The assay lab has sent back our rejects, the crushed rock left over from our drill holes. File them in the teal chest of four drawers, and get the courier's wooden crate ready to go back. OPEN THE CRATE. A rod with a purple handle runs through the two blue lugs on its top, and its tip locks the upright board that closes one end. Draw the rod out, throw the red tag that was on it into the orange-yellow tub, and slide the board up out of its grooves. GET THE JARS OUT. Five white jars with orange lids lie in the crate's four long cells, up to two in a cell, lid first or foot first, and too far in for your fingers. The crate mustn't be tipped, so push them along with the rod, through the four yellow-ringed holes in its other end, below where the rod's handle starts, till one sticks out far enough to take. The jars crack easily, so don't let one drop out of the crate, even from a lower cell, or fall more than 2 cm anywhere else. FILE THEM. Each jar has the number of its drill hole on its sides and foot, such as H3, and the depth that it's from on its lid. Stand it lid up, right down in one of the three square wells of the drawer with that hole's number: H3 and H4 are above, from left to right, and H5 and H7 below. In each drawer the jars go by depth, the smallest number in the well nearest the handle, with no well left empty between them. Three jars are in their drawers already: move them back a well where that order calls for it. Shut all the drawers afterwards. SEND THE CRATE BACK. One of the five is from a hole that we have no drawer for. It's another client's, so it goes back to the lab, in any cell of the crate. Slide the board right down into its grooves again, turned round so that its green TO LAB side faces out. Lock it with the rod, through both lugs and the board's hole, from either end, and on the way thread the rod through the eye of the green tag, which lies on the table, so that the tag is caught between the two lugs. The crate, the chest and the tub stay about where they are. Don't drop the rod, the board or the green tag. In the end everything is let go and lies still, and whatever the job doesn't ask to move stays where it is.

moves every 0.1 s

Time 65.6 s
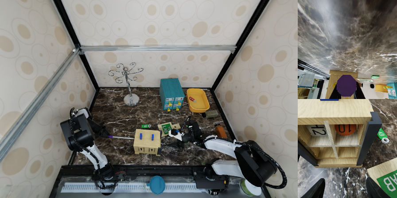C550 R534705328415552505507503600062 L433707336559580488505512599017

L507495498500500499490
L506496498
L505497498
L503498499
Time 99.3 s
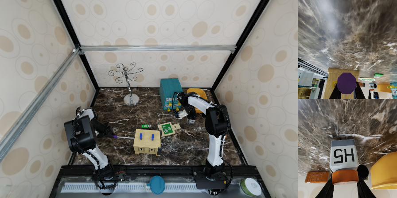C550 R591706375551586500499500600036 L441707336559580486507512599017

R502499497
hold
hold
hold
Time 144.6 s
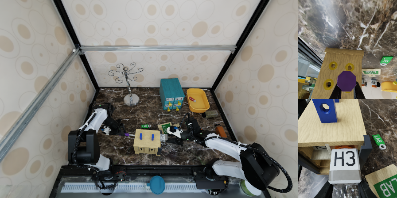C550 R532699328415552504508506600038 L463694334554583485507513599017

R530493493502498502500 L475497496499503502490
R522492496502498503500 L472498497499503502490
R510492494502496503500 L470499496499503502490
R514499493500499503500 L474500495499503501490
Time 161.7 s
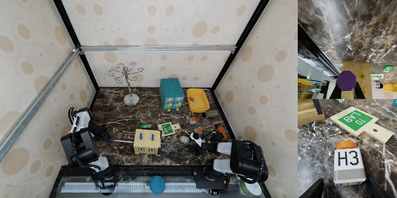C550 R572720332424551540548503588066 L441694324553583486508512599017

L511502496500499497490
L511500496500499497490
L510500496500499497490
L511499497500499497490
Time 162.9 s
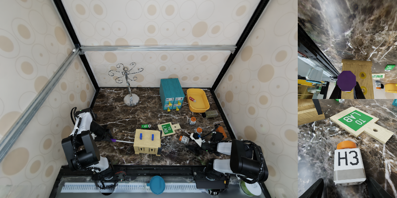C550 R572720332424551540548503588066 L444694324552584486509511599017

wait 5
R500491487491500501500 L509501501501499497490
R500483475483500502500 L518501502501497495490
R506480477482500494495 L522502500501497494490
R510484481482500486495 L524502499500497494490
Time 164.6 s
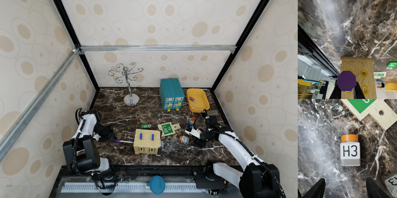C550 R576706329462592513545506589061 L450694323553584487508510599017

R506493505489507473500 L505500498498499497490
R504492505490507474500 L504500499
R504492505491506474500 L503500499
R503491505491506474500 L502500499
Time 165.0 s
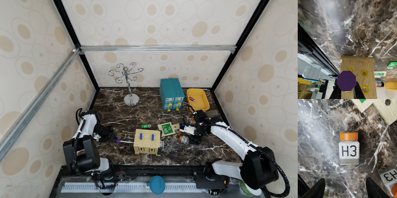C550 R574704330486599502546505589061 L451694323554583487508511599017

R502491504492505474500
R501491504492504474500
R501490503492504473500
R501490502491504473500
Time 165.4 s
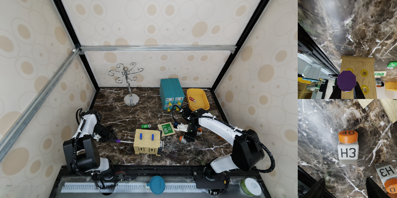C550 R571702332510599492546503589061 L451694323555582486508511599017

R497490506493503475500
R494490509495503476500
R499491507498503482500
R502499502498503488500
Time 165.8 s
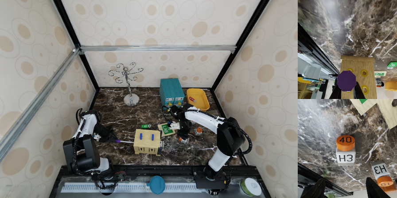C550 R567702335527595486546500589061 L451694323555582486508511599017

R506505498497503492500
R504509499497502493500
R502511500497501495500
R500509501498501496500
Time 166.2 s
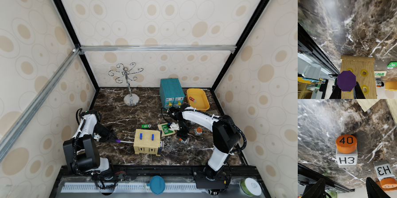C550 R567704335531593482548501588061 L451694323555582486508511599017

R499508502499500497500
R498508502
R497509502
R497509502500500498500
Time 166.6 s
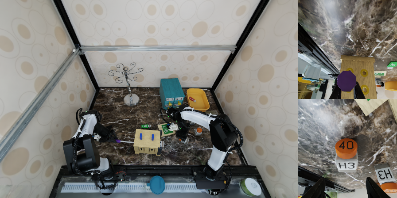C550 R567707335532593481547502588061 L451694323555582486508511599017

R498507501
R500505500
R500502500
hold
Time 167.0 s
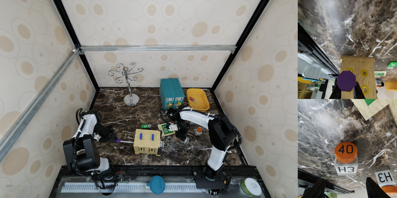C550 R566708335532593481547502588061 L451694323555582486508512599017

hold
hold
hold
hold
hold
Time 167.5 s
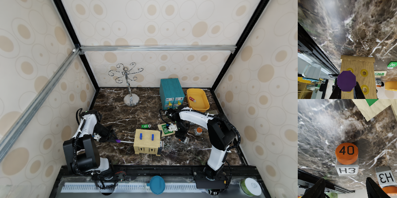C550 R566708335533592480548502588061 L451694323555582486508512599017

hold
hold
R501508501500498499500
R501515501500497500500
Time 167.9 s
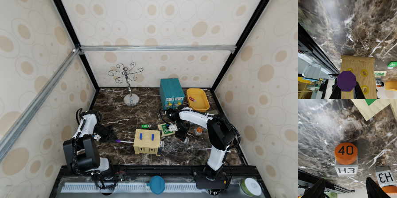C550 R566709335534592481548501588061 L451694323555582486508512599017

R500520501500496500500
R500520501500496500500
R499518502500496501500
R499515502500496501500
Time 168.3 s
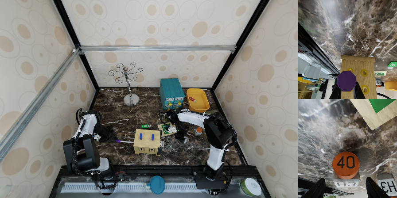C550 R566714335535592481546501589061 L451694323555582486508512599017

R500513502500496501500
R500510501500497501500
R500510501500497501500
R500511500
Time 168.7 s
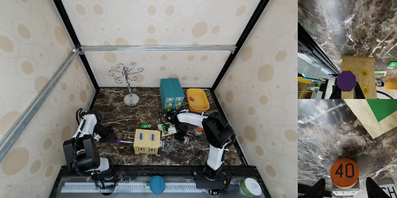C550 R566717336535592482545501589061 L451694323555582486508512599017

R501511499
R501509499
R501506500
R500504500500498501495
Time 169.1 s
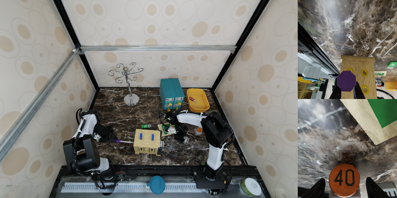C550 R566719336535592482545501589060 L451694323555582486508512599017

R501503499499498501495
R501503499499498500490
R501503498499498500490
R501502499499498500490
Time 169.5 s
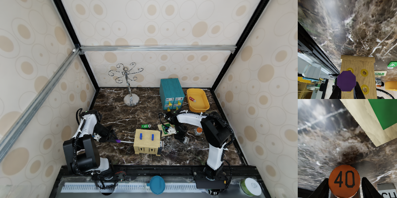C550 R566719336535592482544501590047 L451694323555582486508512599017

R501502499499499500490
R500501500500499500490
R500501500500500500490
R500500500500500500490
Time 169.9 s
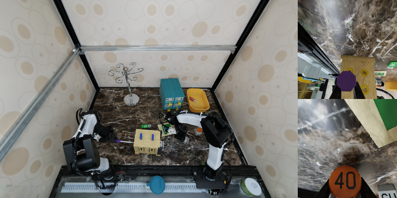C550 R566719336535592482543501590038 L451694323555582486508512599017

R500500500500500500495
R500500500500500500495
R500500500500500500495
R500500500500500500505
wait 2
R494478500499502506500
R488457500499503512500
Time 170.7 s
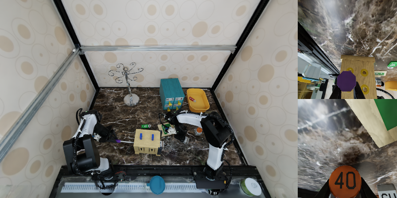C550 R566719336534592481543502590038 L451694323555582486508512599017

R479451511504504518500
R471451522510503524500
R470459526513503525500
R470465527513503526500
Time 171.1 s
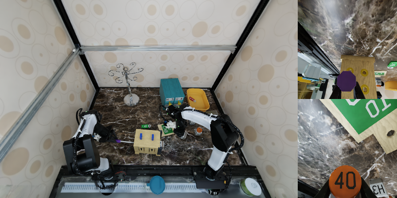C550 R559708341517598488544503590038 L451694323555582486508512599017

R466469530515502528500
R463468534517502530500
R461468536518502532500
R460470536518501532500
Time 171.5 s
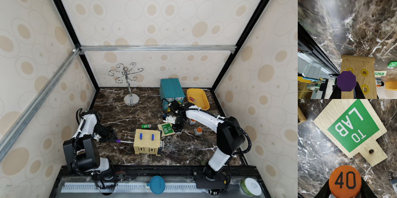C550 R551704349494600500545503589038 L451694323555582486508512599017

R461473536518501532500
R462474535518501532500
R461471536519501533500
R460467538521502535500
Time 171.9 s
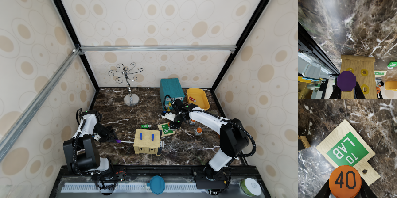C550 R543703355472595511546503589038 L451694323555582486508512599017

R459462540522502536500
R459459541522501536500
R458458543522501536500
R458458544523500537500
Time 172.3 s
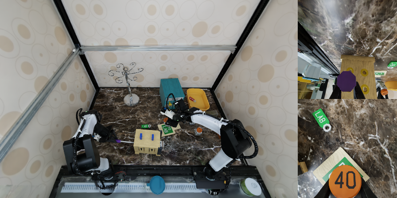C550 R535702363450583524547503588038 L451694323555582486508512599017

R460458543524500537500
R462457542524499536500
R464459541524499535500
R465460540525498535500
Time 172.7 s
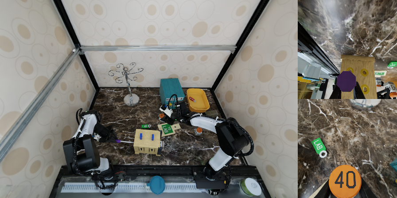C550 R526701371431564535547502588038 L451694323555582486508512599017

R468471536523498534500
R471481534522498532500
R479487525517499524500
R485486517513499517500
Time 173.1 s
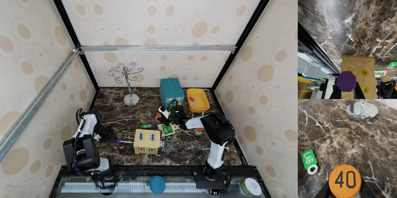C550 R521710377422548540548504588038 L451694323555582486508512599017

R489478512511499513500
R490472512511499511500
R492479509508499509500
R494485507506499507500
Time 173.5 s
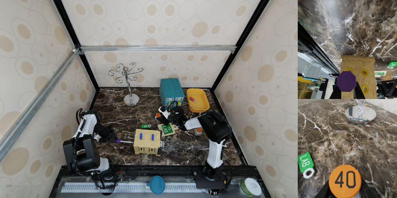C550 R520711378421544542548503588038 L451694323555582486508512599017

R494489505505499506500
R495489505505499506500
R495488506505499506500
R495486507506500506500
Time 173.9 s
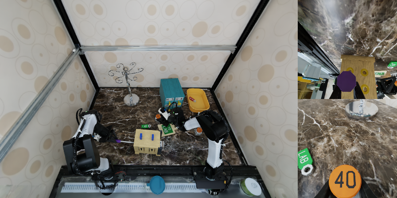C550 R520714378421546541548504587038 L451694323555582486508512599017

R495487507506500506500
R495490506505500505500
R495490506504500505500
R495490505503500504500
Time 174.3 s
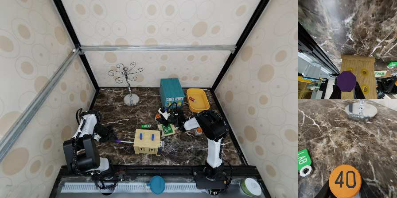C550 R520714378421544542548503588038 L451694323556582486508512599017

R496489505503500504500
R496489505503500504500
R496490505503500504500
R496489504503500504500
R496490504503500504500
R496490504503500503500
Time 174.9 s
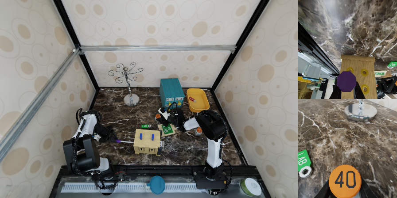C550 R519714379421544542549504587038 L451694323556582486508512599017

R496490504503499503500
R497490503503499503500
R497491503503499502500
R497493502
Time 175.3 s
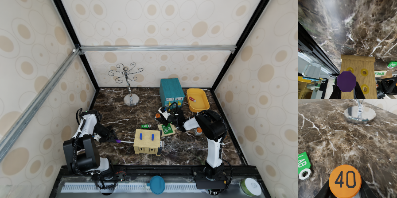C550 R519713379420542543549503587038 L451694323556582486508512599017

R498494501
R498495501
R498496501
R499496501
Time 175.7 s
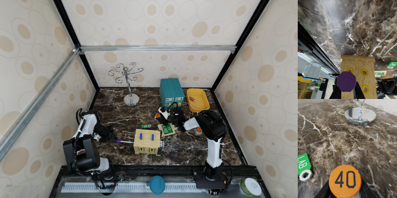C550 R519712379419541543548503588038 L451694323556582486508512599017

R500497501
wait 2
R500500501501500500500
R499501502502500501500
R500504502
